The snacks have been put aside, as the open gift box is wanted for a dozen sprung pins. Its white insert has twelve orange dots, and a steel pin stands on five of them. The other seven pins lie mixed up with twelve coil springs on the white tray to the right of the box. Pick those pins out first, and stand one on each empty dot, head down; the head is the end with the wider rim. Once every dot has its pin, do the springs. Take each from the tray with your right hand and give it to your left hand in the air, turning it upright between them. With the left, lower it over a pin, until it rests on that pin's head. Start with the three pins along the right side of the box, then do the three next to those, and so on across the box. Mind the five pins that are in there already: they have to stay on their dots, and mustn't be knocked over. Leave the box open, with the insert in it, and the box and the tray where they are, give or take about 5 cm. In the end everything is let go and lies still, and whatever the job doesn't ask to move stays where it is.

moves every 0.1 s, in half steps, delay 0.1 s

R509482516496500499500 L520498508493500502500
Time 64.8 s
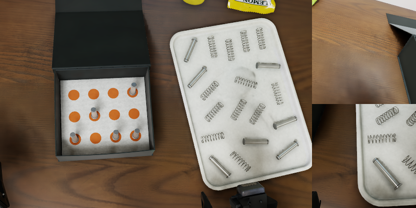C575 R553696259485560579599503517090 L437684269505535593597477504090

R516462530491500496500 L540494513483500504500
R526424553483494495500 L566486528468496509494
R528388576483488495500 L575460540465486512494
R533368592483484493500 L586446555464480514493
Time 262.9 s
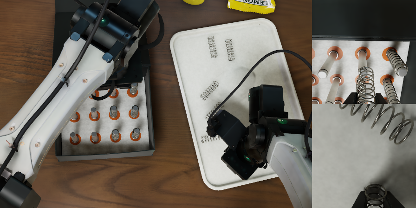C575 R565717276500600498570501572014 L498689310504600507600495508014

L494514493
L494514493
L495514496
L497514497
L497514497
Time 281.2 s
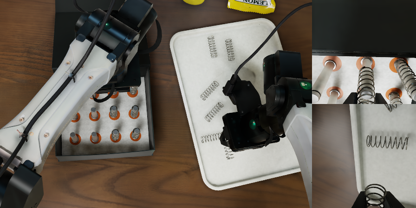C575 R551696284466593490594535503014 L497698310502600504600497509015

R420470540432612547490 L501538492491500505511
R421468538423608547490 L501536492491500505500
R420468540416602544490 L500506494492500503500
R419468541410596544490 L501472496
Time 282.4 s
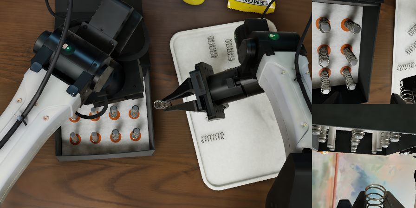C575 R521684296416552484521504402014 L507671300541590513589457515039

R488506493485506505490 L557516464488500482500
R490506494490504505490 L544528476491500490500
R490508494491502505490 L536526486494500493500
R490506494491502505490 L530530488493500495500
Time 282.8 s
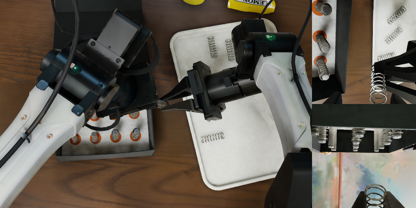C575 R520684296415551484519501402014 L513675297546588511586452516039

R491504496494500504490 L524522488493500497500
R494506498 L515514489493500497500
R498506499 L513504490
R500508500 L513500490
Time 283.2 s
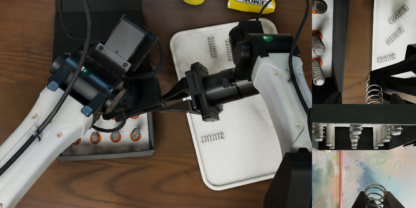C575 R519683296414549483519500402014 L515678297546588510586453518039

R500508500 L513500490
R501508498 L513500490
R501504498 L512500492
L507500494
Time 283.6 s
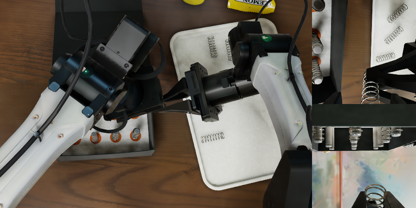C575 R519684296414549483519499402014 L516678296547588509586452518039

L503502497
hold
hold
hold
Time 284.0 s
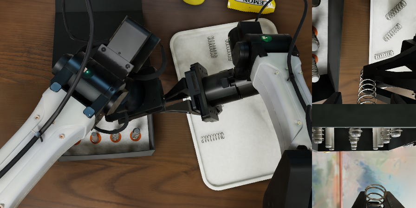C575 R519684296414548483519499402014 L516678295548587508586452518039

L500500500502500501461
L500500500502500501461
L500500500502500501486
L498500499502500501487
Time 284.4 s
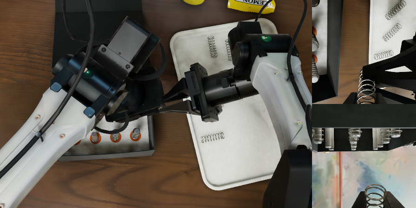C575 R519684296414548483519498402014 L516678296548587508585451518014

L498498499502500501487
R502498501500500500517
R502498501500500500517
R525486508503500499513
R546476514 L499494502
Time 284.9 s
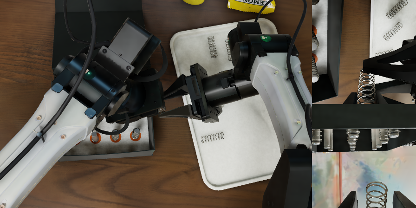C575 R519684294414548480519495402030 L517679295548588507586452518014

R575484549536486484500 L473496492499504519490
R600502580570470469500 L447500481498506538490
R603526594589450453500 L413500475500514565490
R601544593595436443500 L392502475504522583490
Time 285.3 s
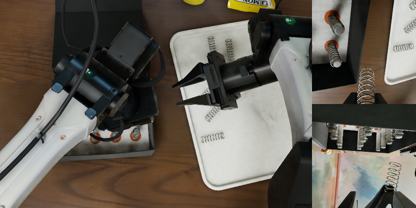C575 R530681305421560486529516406030 L508679288531595500593470519014

R600556591589424436500 L398514486508520568490
R603558594587418431500 L414522505514516542490
R606556597580410426500 L434526511510508523490
R608552598573404423500 L450518506506506511490
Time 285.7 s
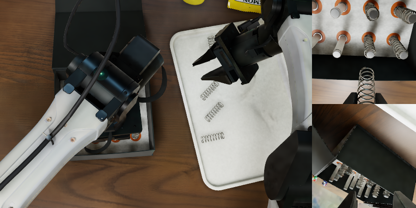C575 R543689319447584493568538437030 L495685284501600497600499510014

R610550599562400419500 L470496512507502503490
R606548597554396416500 L479486511508502501490
R593550586541406424500 L486482509507500498490
R583550573529420432500 L487482510507500498490
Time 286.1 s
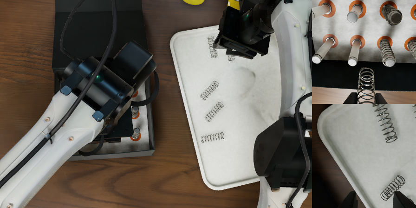C575 R556697334480598503597520487030 L493687284499600498600501508014

R560546549517446451500 L488482508507500498490
R540540529511468468500 L488484508507500498490
R526520515505484481500 L491486507
R518508503501492487500 L493492506
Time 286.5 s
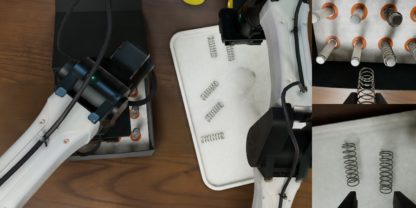C575 R562705339496600507599504510030 L492685285500600500600500508014

R513498505502496490500 L497498503
R510498506503498493500
R510496508503498493500
R509498506503498493500
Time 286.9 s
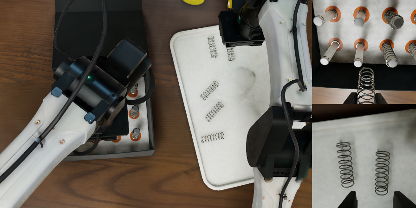C575 R563705339497600507599502511030 L491684285500600501600500508014

R508496507502498494500
R504498506
R502498507
hold
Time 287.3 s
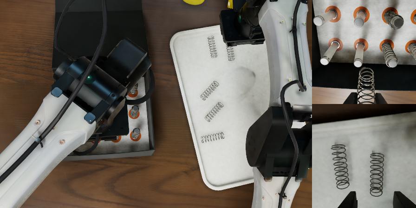C575 R564705340500600508599499512030 L491684285500600501600500508014

hold
hold
hold
hold
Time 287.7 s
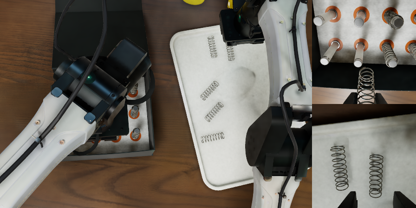C575 R564705341500600508599499512030 L491684285500600501600500508014

hold
R503522503498502499500 L498502499
R505542509496502500500 L496506500
R504560506491502501500 L494508500
R505564504491502501500 L492510499
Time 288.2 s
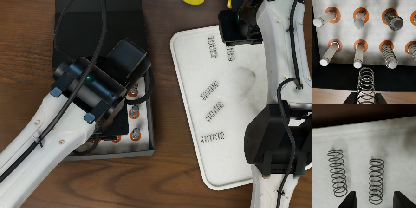C575 R564710342500600506599500512030 L491685285500600501600500509014

R505548504 L493510497
R505528504 L493510497
R503508508 L494506498
R505502504 L496502499
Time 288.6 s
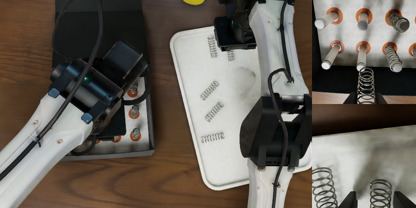C575 R564717342500600503599500512030 L490686285500600501600500509014

R504502500
R504502500
R504502500
R504502500
R503502497
R504502495
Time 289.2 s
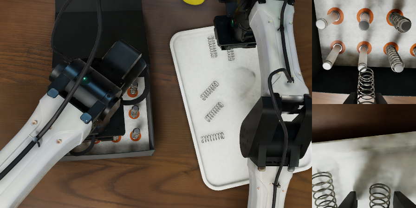C575 R564717342500600504599500512030 L490686285500600501600500508014

R501498496
R501498496
R500498496
R500498496
hold
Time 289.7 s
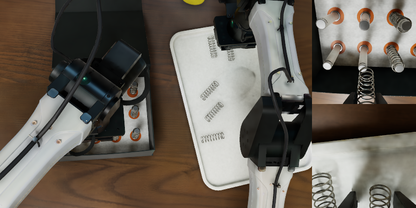C575 R564717342500600504599500512030 L490687285500600501600500508014

hold
hold
R498500499500500500471 L496504499
R500500500500500500471 L493506497
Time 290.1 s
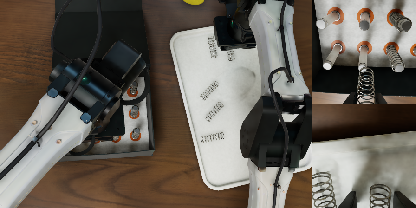C575 R563717342499600504599500512014 L490687285500600501600500508014

R503500499499500497487 L494508498
R502500501501500498487 L496508499
R503500503501500498487 L500508500
L500510500
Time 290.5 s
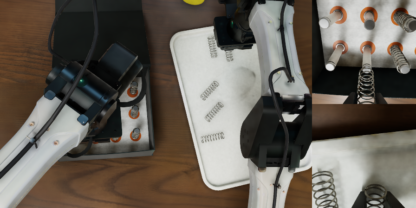C575 R563717342499600504599500512014 L488688285500600501600500508014

L502510501
L502510501
L502510501
L502512501
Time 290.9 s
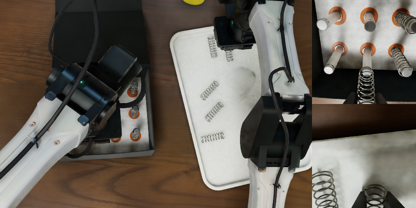C575 R564717342499600504599500512014 L489690285500600501600500508014

L501510498
R499498504 L501506498
R499500504
hold
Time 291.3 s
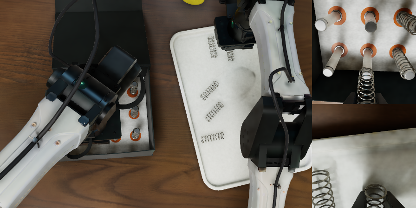C575 R564717342501600504599499512014 L488691285500600501600500508014

R497500503
R497500503
hold
R499504497
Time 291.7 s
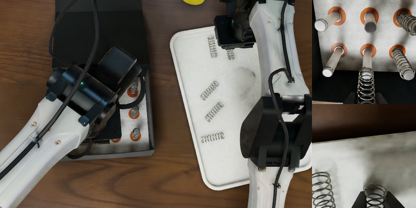C575 R564717342501600504599499512014 L488691285500600501600500508014

R499504497
R497502497
R497502497
R499502497
hold
R500494500 L502516501
R499484502504500501490 L502530501
R499460504508500501490 L500542496
R496436499510502502490 L500546496
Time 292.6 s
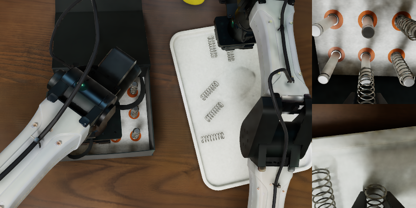C575 R564717341501600503599499512014 L489694285501600502600499508014

R473404470503528520490 L498548495
R450378446500552539490 L500546496
R424372430491580555490 L500540494495500502490
R412382423481596566490 L500536496494500504490
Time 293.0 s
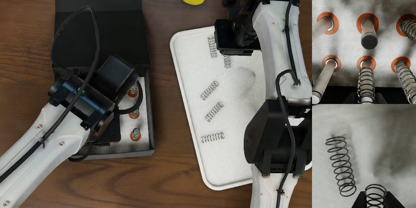C575 R559708333488599498599511493014 L489699285502600503600498508014

R405402413464604570490 L500530496494500504490
R403416408451606571490 L500526496492500503490
R399416407439602568490 L498524493492500503514
R398406409433598566490 L500522494492500503514
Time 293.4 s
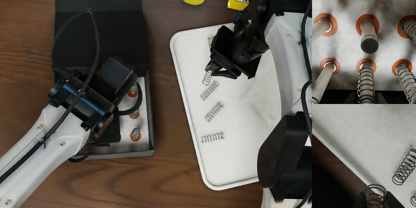C575 R545700316456589487575529441014 L489700285502600504600498508015

R399402411426592563490 L500522494492500503511
R401400414420588561490 L500520496494500504500
R401412429428570551490 L500490496495500502500
R400422442438556542490 L501456498
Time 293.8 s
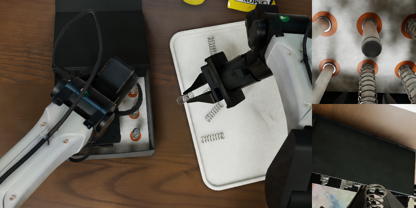C575 R532692300427566480534510407014 L488702284500600501600500508026

R414438466465534529490 L512416507502498494500
R428448480482520519490 L526388521508496484500
R458456492495512513490 L563370536513490451509
R476460495499508508490 L595358548517484423509
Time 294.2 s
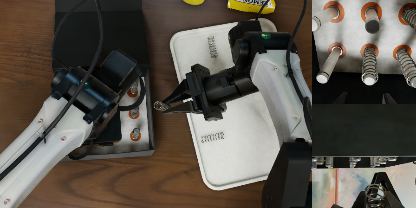C575 R521689296419555481521497402014 L491691285504600499600496509030

R489464496502506507490 L608350547515482413509
R490466498506502507490 L612348542509484417505
R490466498509502506490 L597398525503490443500
R490466498509500506490 L581446517500494466500
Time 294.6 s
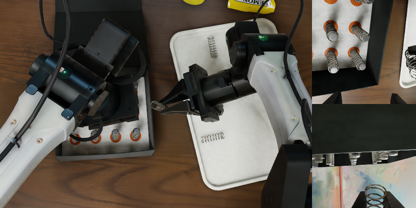C575 R520688296418554482519495402014 L507674293541591508589458515039

R493472497507500505490 L559494508498496482500
R494484498 L551522507497498490500
R497494497 L538528502498500495500
L529534496
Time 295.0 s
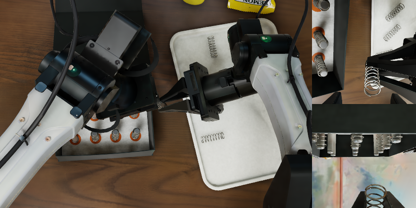C575 R519685296417553484519499402014 L514674296548587510586451516039

L519526495
L512514492
L507506494
L509502495
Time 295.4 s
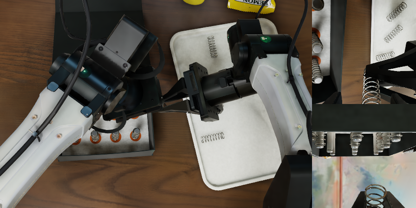C575 R519685296417553483519499402014 L515678296547588509586452517039

L509502495
L509502495
L506502496
L503502497
hold
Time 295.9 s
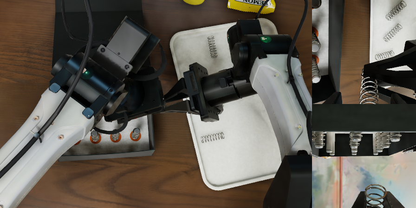C575 R519685296417553483519498402014 L516678296548588509586452517039

hold
L501502498498500499461
L501502498498500499461
L498502499499500502486
L498502499499498502487
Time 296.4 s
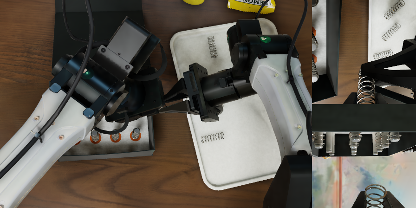C575 R519685296417553483519498402014 L517677295548587508585451517014

L498502499499498502487
L497502501499498502487
R502500501500500500517
R504500501500500500517
R523486507501500498513
R544474513
R568484552536484484500 L473500504501504520490
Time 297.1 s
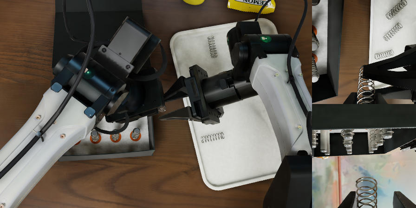C575 R521682294417552480519494402030 L517678295548587507585451518014

R585508585567468471500 L444504510500508539490
R584544599584446456500 L409502529503516563490
R581572596582434444500 L384498545507524580490
R580584598579422436500 L390504551515522562490
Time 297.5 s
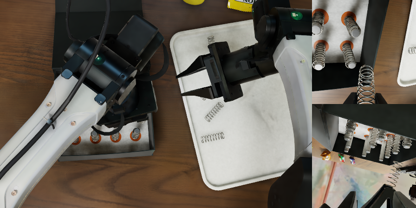C575 R531679308429570491539528412030 L504681291517598494597484517014

R581584600576416433500 L403512556519516540490
R580584602571408429500 L425512539514510520490
R578582602566402425500 L444518521508506512490
R578580602555398420500 L469506514507506503490
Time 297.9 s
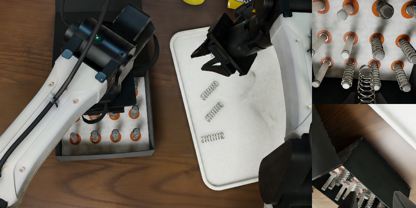C575 R541687324457590500579538452030 L493686296500600496599501511014

R581578600547398418500 L480488512509504499490
R575584587532410424500 L487476512510502497490
R568588574521422431500 L489474513510502497490
R552584553511448451500 L489472513510502495490
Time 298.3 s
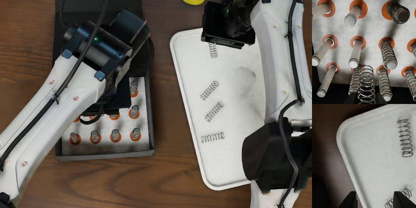C575 R549695337487599509599513501030 L492688296498600496600502509014

R535578531503470469500 L489472513510502495490
R524556516499484480500 L489474511510500497490
R518548503494492487500 L493482506507500498490
R513542501493496491500 L499494502
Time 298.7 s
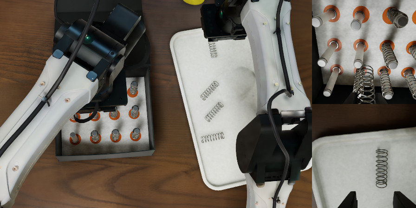C575 R552700341496599513599503514030 L490685298500600500600500509014

R511542500493498491500
R510542502494500493500
R510542502494500493500
R508538501494500493500
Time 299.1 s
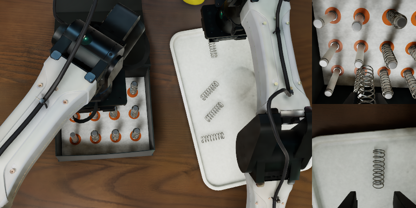C575 R553701342497599512599501514030 L490685298500600501600500509014

R505528498495500496500
R502512501
hold
hold
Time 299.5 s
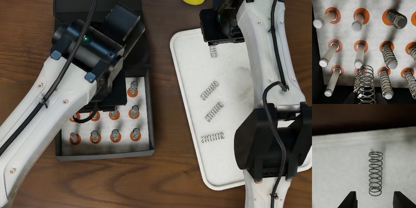C575 R554705341499600510599499514030 L490685298500600501600500509014

hold
R501518509 L498500499
R502540516497500501500 L497502501
R504558512494500500500 L496502500
R503564510492500499500 L494500500
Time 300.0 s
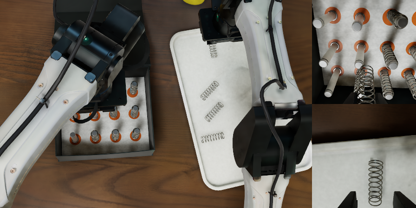C575 R553711343499600508599499515030 L490686298500600500600500509014

R503540508 L493500502
R502516511 L493498502
R501496513 L493498502
R502498505 L496498500
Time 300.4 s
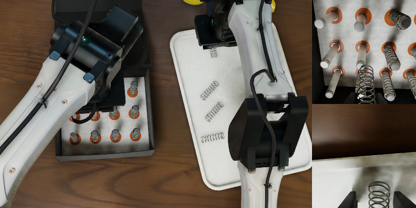C575 R554717343500600506599499515030 L489686297500600500600500509014

R503498503 L497498501
R503498503
R501498503 L497498501
R501498503 L497498501
R503498503
R501498503
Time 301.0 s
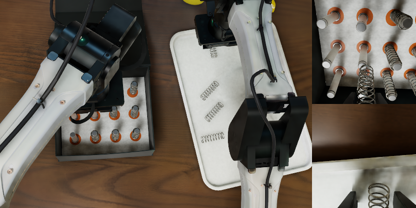C575 R554717343500600506599499515030 L489686298500600501600500509014

R501498503
R501498503
hold
hold
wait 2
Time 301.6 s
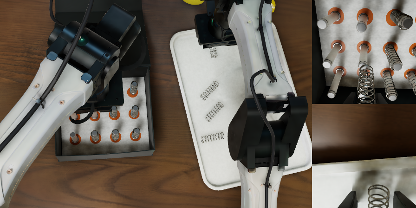C575 R554717344500600507599499515030 L489686297500600501600500509014

R503498499499500502471 L497502501
R503498499499500502471 L494504500
R500500500499500502487 L493506497
R498500499499500502487 L495504496
